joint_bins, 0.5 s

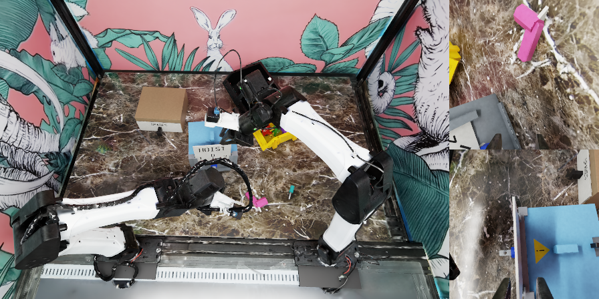R joints 37 103 96 -58 -32 -48, 289 17 214, -2 64 -77, 100 3 -1, 20. L joints -63 73 42 -22 -9 58, 164 22 106, 38 -47 -80, -75 34 -56, 28. Camera -97 6 875, 47 1 -88, 2 -100 0

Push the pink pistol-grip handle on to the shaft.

105 112 108 135 142 148 56 143 185 190 81 160 155 91
